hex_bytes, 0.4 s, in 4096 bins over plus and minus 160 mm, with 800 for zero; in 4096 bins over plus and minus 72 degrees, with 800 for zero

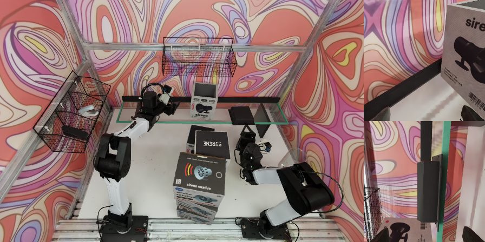R 324 704 547, 19 2 98, 1 100 -2, 72. L -43 633 705, 59 23 78, 79 6 -61, 69. Camera 881, 0 75 66, 100 0 0

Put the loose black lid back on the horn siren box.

7FD80280180080080037E800800800800800800412
